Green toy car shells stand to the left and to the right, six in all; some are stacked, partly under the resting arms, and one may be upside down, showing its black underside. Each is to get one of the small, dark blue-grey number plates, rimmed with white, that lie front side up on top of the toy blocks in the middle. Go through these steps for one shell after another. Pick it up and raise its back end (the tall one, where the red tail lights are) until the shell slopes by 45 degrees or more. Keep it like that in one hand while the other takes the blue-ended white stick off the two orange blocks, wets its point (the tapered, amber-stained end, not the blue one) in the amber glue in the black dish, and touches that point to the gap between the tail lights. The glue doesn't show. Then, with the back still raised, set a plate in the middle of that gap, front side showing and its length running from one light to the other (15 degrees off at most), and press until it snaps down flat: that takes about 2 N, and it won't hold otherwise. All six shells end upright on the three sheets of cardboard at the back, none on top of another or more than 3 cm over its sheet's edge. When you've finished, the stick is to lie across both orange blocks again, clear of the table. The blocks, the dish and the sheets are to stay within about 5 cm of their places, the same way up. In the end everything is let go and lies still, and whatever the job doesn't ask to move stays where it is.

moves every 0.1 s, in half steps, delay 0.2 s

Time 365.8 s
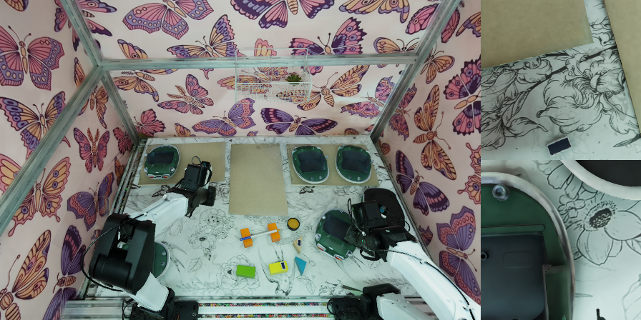C551 R598703332523589538582503442044 L467701377514580558598498479024

R501522514504496502500
R502528509
R502528506
R499526506
R500524507
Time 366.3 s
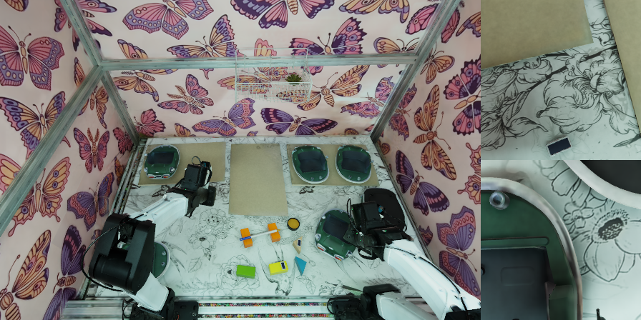C551 R598707335523589540582505443044 L467701377514580558598498479024

R499522506
R500518503
R498512501
R499510498
R499512496
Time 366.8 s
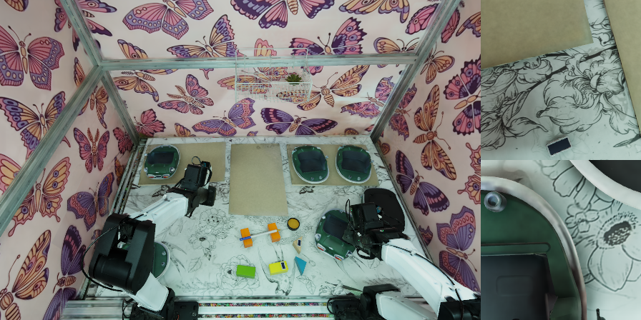C551 R599709336522589541582505444044 L467701377514580558598498479024

R499512496
R499510496
R499504498
hold
hold
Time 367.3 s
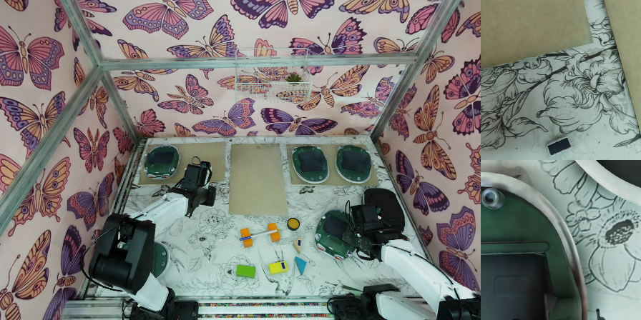C551 R598711336522589540583505444044 L467701377514580558598498479024

hold
R502502499500500500460
R500500500500500500460
R500500500500500500477
R500500500500500500482
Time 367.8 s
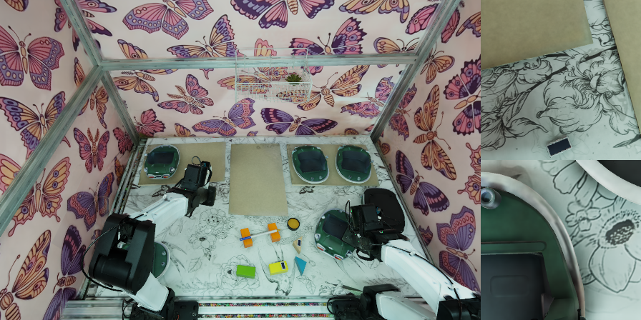C551 R598711336522589541583505444021 L467701377514580558598498479024

R500500500500500500482
R500500500500500500482
R500474500 L525502486498516501500
R500446500 L549504472498532501500
R493432498500506507490 L571504458498546501500
R488422504503512513490 L584510446497554502500
R479440499499522526490 L584518433494560502500
R471460489497528535490 L581524425492560503500
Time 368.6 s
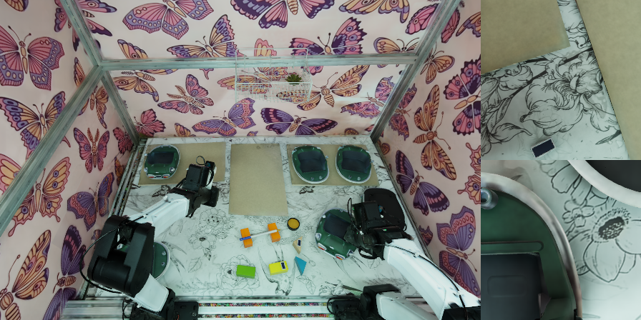C551 R598706335521590539583505444019 L473699375521579558595498468024

R465474484494534542490 L578524420492560503500
R463476485493538543490 L577524416495562504500
R461470489494542545490 L571524412495562504500
R460466493494542545490 L566524409494562502500
R460466490491544544490 L565522407496562501500
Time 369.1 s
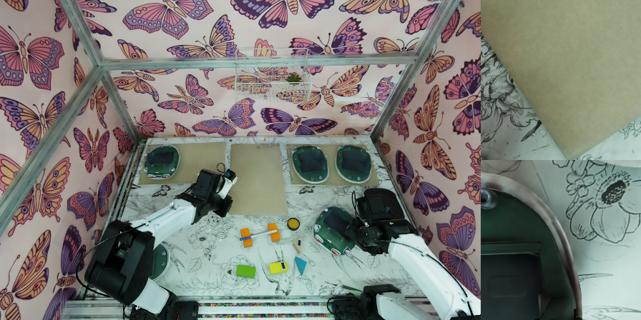C551 R593701332508595531569517430019 L490699364541578547576499435024

R459466489490544543490 L563520404496562501500
R459464486488544544490 L561520398497562500500
R459462486487544543490 L556520396497562500500
R459460486484544542490 L550520394496562498500
R458458484483544541490 L547518393498562497500
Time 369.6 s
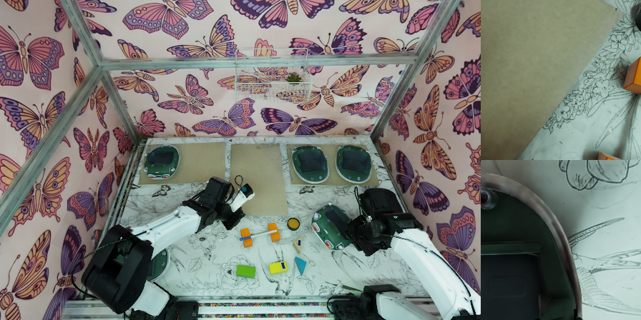C551 R588697329495597525547524415019 L501698353556576533552499415024

R467466490489534531490 L530518417496546498500
R469466489488534530490 L515520441494530502500
R467462487484534532490 L501522462492518503500
R463454488482538536490 L497522470492512503500
R461452485481542537490 L497522470492510503500
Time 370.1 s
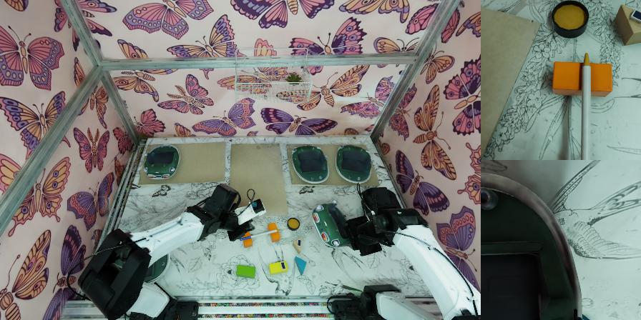C551 R583694326481597518523522405019 L509697342565574520528501404024

R459454483480540536490 L497522472491508504500
R464456482480536533490 L496520475492506506500
R469458486482532529490 L497514482495504504500
R476466491487522523490 L499512488
R480468493489518519490 L498508494
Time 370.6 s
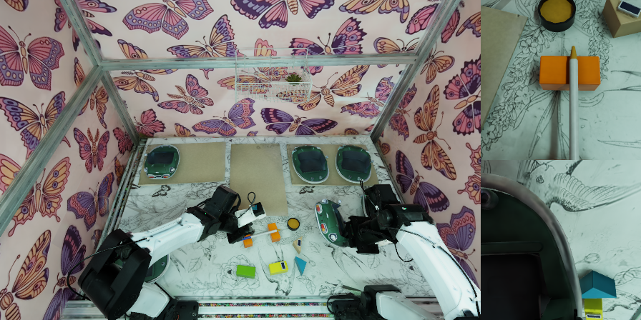C551 R578689323468594513499513401019 L508699339565575516525499403024

R480470493489518519490
R478466494489518519490
R478466494489518519490
R478466494489518519490
R482470496492514516490
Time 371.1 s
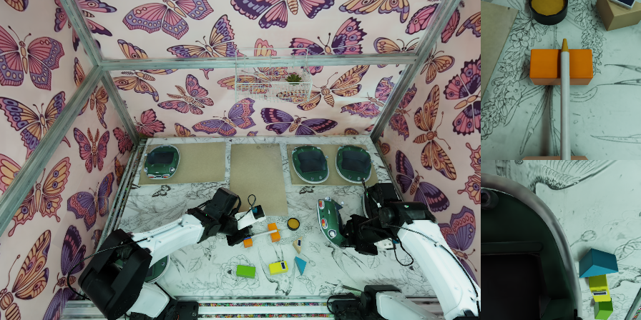C551 R575686322462592510487506401019 L508700338564575514524498403024

R486474498494510512490
R489476499497506510490
R490478500499504508490
R491478502500504507490
R491478502500502507490
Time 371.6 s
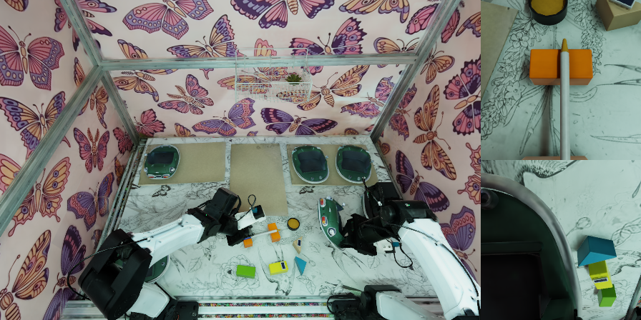C551 R574685321459591508481501402019 L508700338564575514524498403024

R493482500
R494490499
R498496497
hold
hold
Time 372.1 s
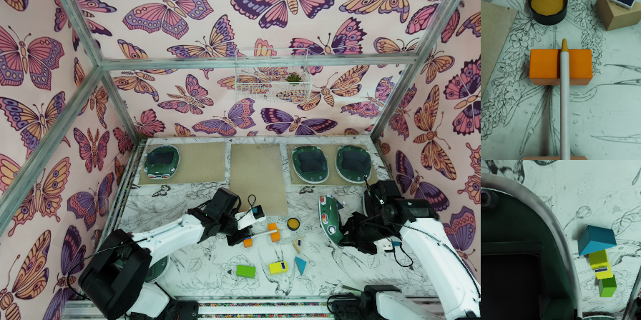C551 R573682322456589509480500402019 L508700338564575514524498403024

hold
hold
L512518503
L524534505
L528546504
L524550505
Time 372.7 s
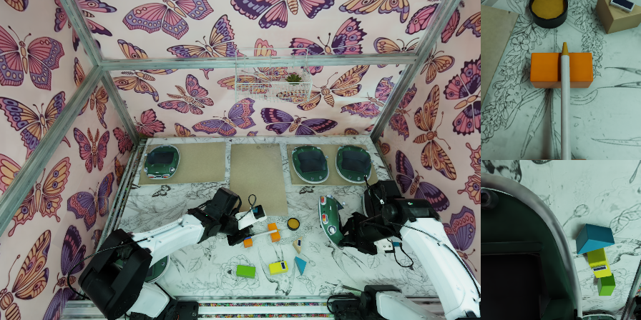C551 R573682321455589508480499402019 L509700338565575515523499403024

L519538508
L517528512
L513524510
L512524509
L510524507
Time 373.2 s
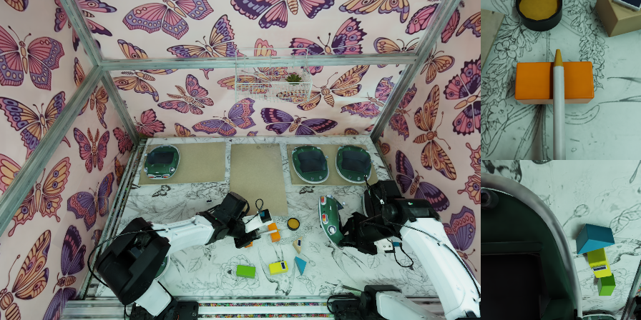C551 R573682321455589509480499402019 L515707338565575514522499403024

L509524506
L509524506
L506518505
L502514506
L499510506
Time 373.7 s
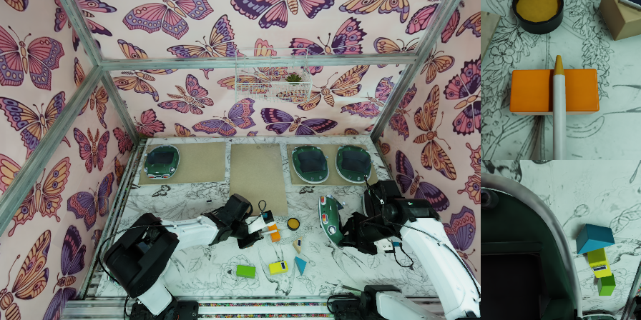C551 R573682321455589509480500402019 L517710339565575514522499403024

L498510504
L497510502
L497512502
L497510502
L498506501
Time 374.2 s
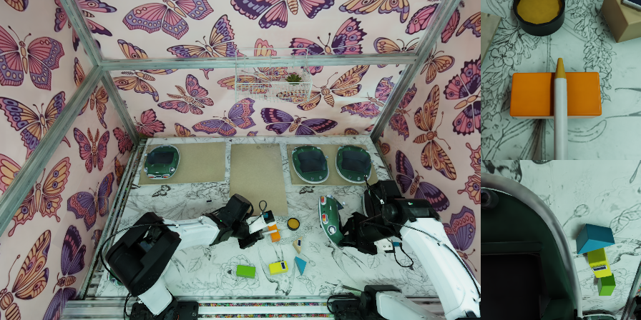C551 R573682321455589509480500402019 L517711339565575515523499403024

hold
hold
hold
L500500500500502500476
L500500500500502500476
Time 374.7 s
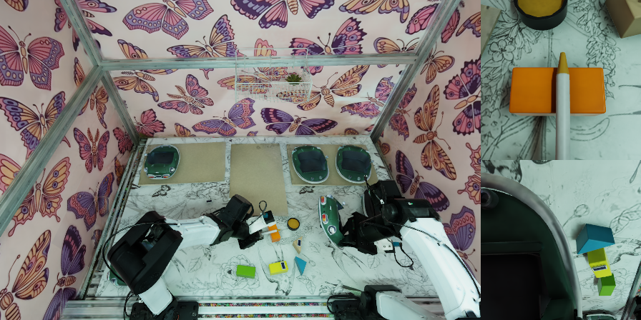C551 R573682321455589509480500402019 L517712339564575515524498403024

L500500500500502500492
L500500500500502500494
L500500500500502500494
L502498499500502500494
L504480499498498504494
L509460498496496508494
L516454498490486520494
